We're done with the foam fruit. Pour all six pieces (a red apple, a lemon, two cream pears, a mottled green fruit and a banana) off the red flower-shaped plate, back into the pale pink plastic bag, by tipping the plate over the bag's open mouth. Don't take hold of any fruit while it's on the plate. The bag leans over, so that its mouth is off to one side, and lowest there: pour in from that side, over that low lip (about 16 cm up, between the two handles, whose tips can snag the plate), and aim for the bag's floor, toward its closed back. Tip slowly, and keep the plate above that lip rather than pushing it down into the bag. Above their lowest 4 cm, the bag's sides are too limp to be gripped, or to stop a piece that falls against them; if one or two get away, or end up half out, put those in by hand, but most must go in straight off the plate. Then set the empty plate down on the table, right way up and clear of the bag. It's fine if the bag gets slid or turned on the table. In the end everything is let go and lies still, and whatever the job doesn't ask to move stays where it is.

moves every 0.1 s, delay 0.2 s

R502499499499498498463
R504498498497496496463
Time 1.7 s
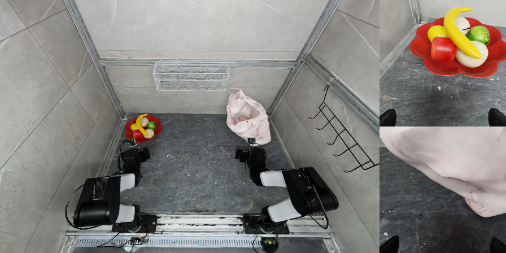C549 R582693378507542591600495494094 L419691371480543588597499523093

R509496496494491492480
R512491496492486489500
R513488497491483486500
R510489496489480484500
R507495494487478484500
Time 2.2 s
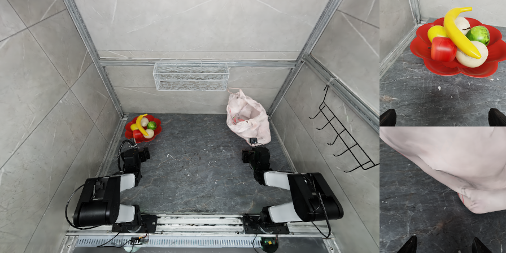C549 R588692377505547588599486502057 L419691371480543588597499523093

R507499492485477483500
R508500492485476484500
R508499491485476484500
R508498492486476484500
R507498492485476484500
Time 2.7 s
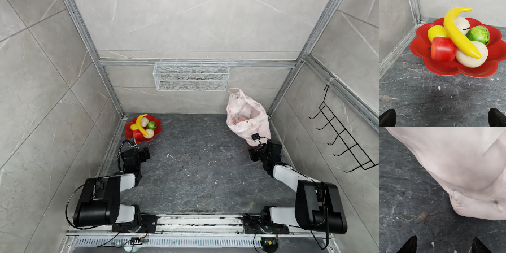C549 R594689376497560580591470527057 L419691371480543588597499523093

R507501492484477484500
R508504492483477485500
R509507491483477485500
R509507491483478485500
R509506492483478485500
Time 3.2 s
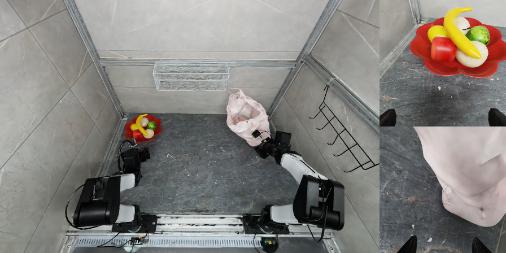C549 R600686377492572569574458553057 L419691371480543588597499523093

R508505492483478485500
R511505493483479485500
R512507492482480484500
R513508493482480484500
R513509493482480484500
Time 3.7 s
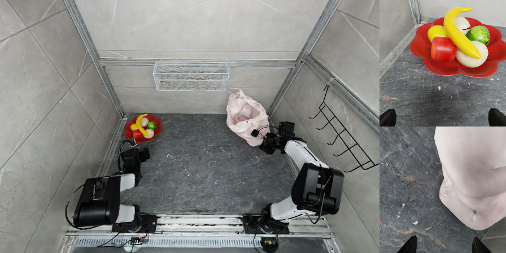C549 R604685379492583555549456575057 L419691371480543588597499523093

R513509493482481483500
R512509493481481483500
R511509495481481483500
R509510496481480483500
R506511496481480483500
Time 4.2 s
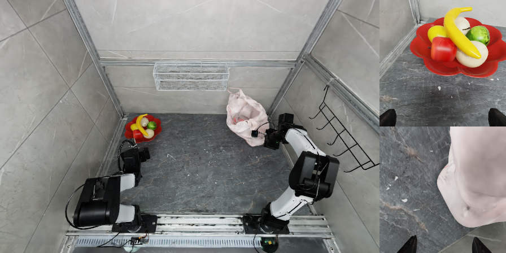C549 R611686382500591541523461589057 L419691371480543588597499523093

R505511495481481484500
R504510492484485488500
R503509491485488490500
R502509491486489490500
R501508495486489490500
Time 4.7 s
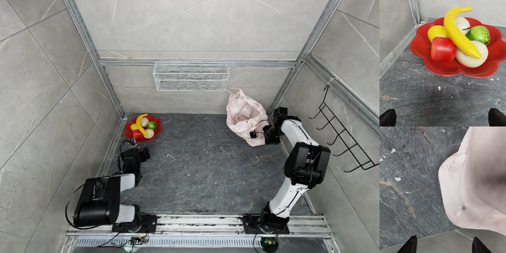C549 R614688385510595528497472596057 L419691371480543588597499523093

R500509495487489491500
R501509494487490492500
R502509492487491493500
R501507491489494494500
R499507489491496496500
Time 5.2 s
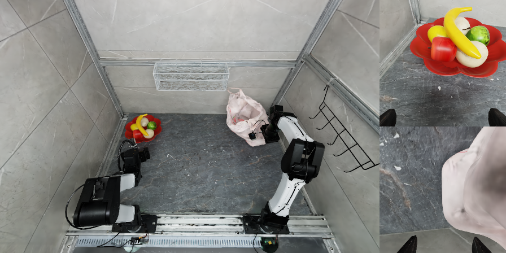C549 R615689387515596523485480597057 L419691371480543588597499523093

R498506488492497498500
R498506488492498498500
R498506488492498499500
R498506488493498499500
R498505491494498499500
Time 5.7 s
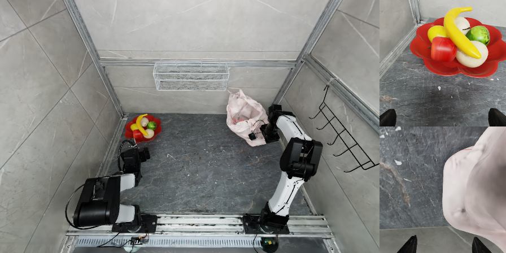C549 R615689387517596521483482597057 L419691371480543588597499523093

R498503494496499499500
R499503496
R500501498
hold
hold
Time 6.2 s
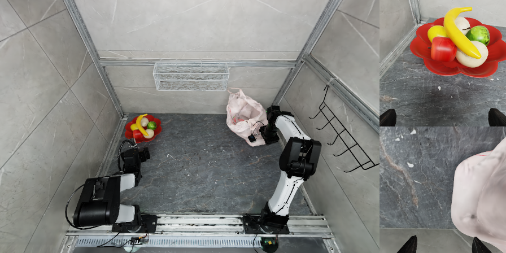C549 R614691384518597516481488597057 L419691371480543588597499523093

hold
R502505504
R502512508
R504523512
R506532516
R507533516
R507532514
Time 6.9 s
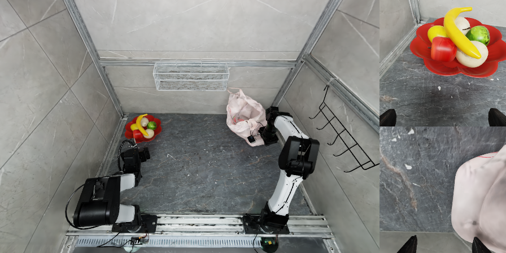C549 R615697387517597514481489598057 L419691371480543588597499523093

R506522508
R505520506
R505518505
R505517503
R505518501
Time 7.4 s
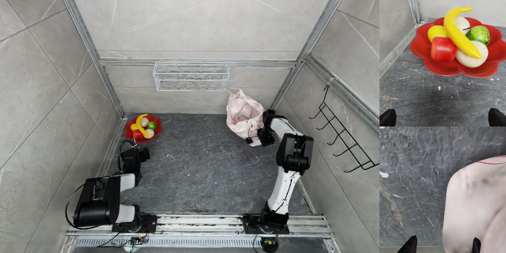C549 R616704390518597516480488597057 L419691371480543588597499523093

R505517500
R506516500
R506517499
R506514498
R505514498
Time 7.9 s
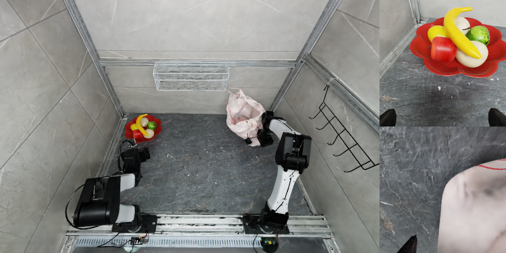C549 R616708391518597516480487597057 L419691371480543588597499523093

R505514499
R505513498
R505512497499501502495
R504510497499501502495
R504508497500501501492
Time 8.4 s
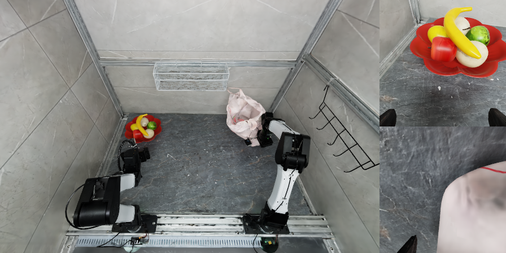C549 R617710392518597516480487597055 L419691371480543588597499523093

R503507497500501501492
R502506498500501501492
R502505498500501501492
R501503499500500501492
R500503499500500501492
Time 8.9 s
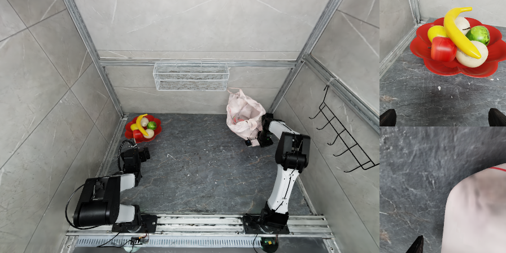C549 R618711391518597516480488597041 L419691371480543588597499523093

R499502499500500501492
R499501500500500501492
R499500500500500501492
R500500500500500500492
R500500500500500500492
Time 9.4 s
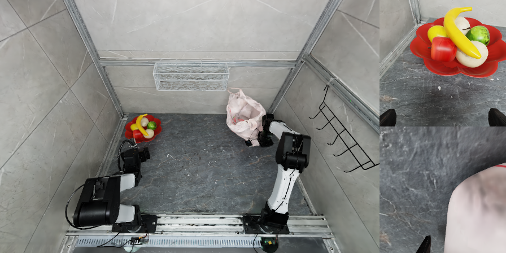C549 R618712391518597516481488597026 L419691371480543588597499523093

R500500500500500500492
R500500500500500500492
R500500500500500500493
R500500500500500500494
R500500500500500500495
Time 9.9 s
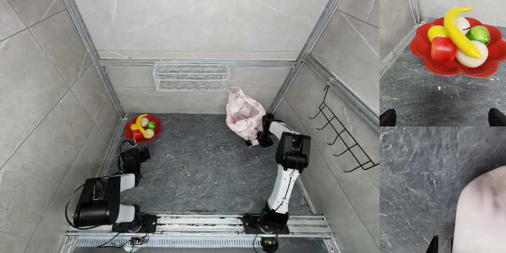C549 R618712391518597516481487597012 L419691371480543588597499523093

R500500500500500500495
hold
hold
hold
hold
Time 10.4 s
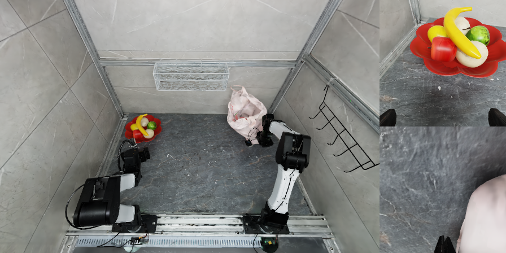C549 R618712391518597516480487597002 L419691371480543588597499523093

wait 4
R499500497
R497500494
R493499486500502500500
R488499478499504500500
R480499467498506500500
R474499459497508500500
R476499467497506500500
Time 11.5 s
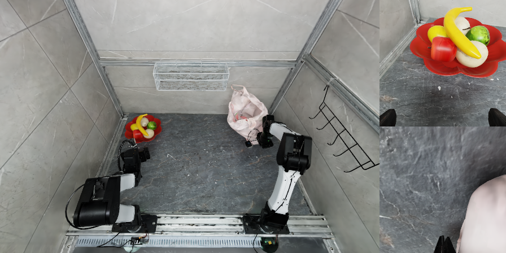C549 R616712387519597518484485598002 L419691371480543588597499523093

R473498468497507501500
R472498468498509501500
R476498470498508501500
R471498468497508501500
R469498467498509500500
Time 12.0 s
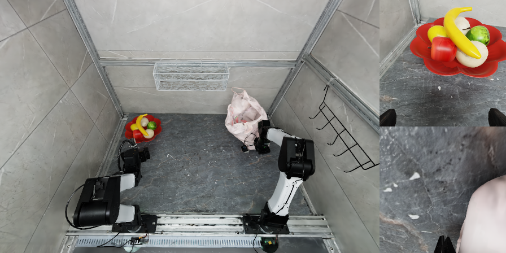C549 R608712377520597516491486599002 L419691371480543588597499523093

R474498471498508500500
R471497468498508501500
R470497467498510501500
R475497471498509501500
R471497470498509501500
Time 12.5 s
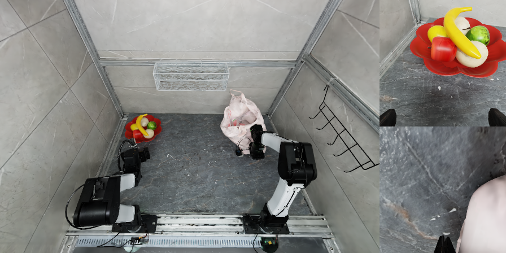C549 R597712367521597514500486599002 L419691371480543588597499523093

R470497469498511500500
R475496472498509500500
R471496470498509500500
R470496469499511501500
R475496473499509501500
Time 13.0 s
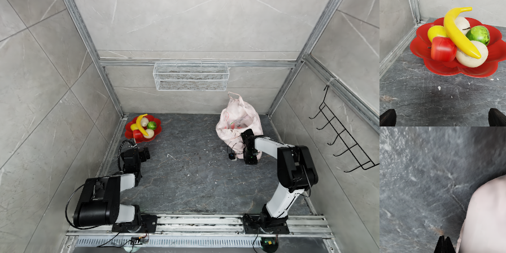C549 R588712360523597512507486599002 L419691371480543588597499523093

R472496471499510501500
R471496470499511501500
R475496474499509500500
R472496472499509501500
R470495471499511501500
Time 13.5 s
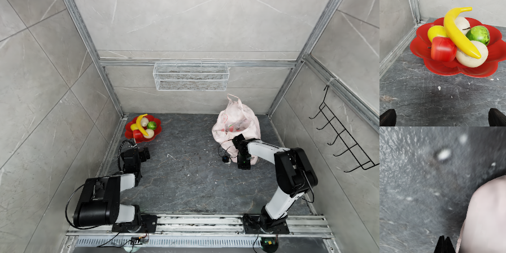C549 R576712352524597510515486598002 L419691371480543588597499523093

R475495475499509501500
R472495473499509501500
R471495473499511501500
R476495477499509500500
R475495478499509500500
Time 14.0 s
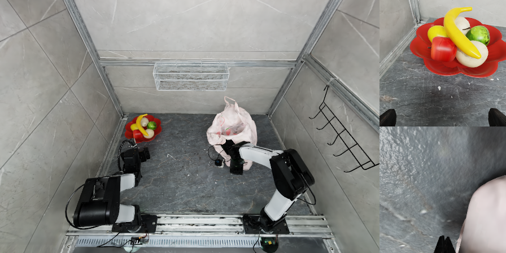C549 R565712345524597508523486596002 L419691371480543588597499523093

R478495482500509500500
R478495485500508500500
R481495489500506500500
R484495491500506500500
R486495492500505500500
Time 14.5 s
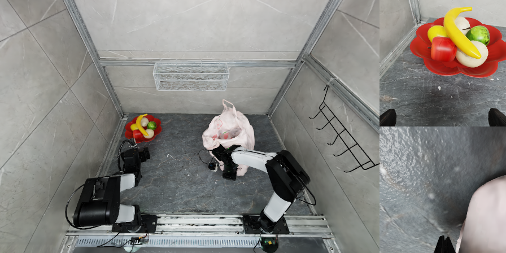C549 R556712338524597506530487595002 L419691371480543588597499523093

R486495493500504500500
R487495493500503500500
R489495494500503500500
R491495495
R491495495
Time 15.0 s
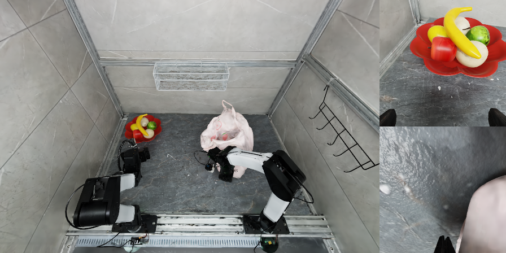C549 R552712336524597505533487593002 L419691371480543588597499523093

R490495495500502500500
R491495495
R493495497
R495495498
R496495498
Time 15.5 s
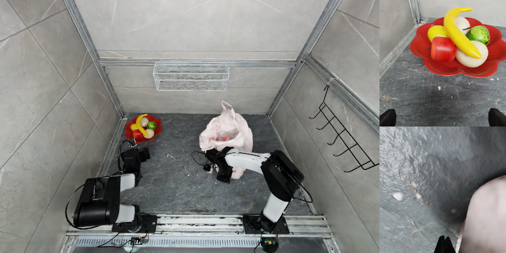C549 R550712335524597505534487593002 L419691371480543588597499523093

R496495498
R496495498
R497496499
R498497499
hold
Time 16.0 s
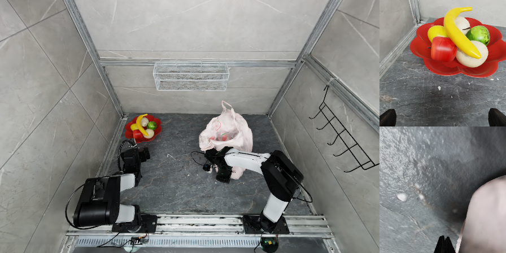C549 R549711335524597505535487593002 L419691371480543588597499523093

hold
hold
hold
hold
R500500501500500500540 L502498503500499498460
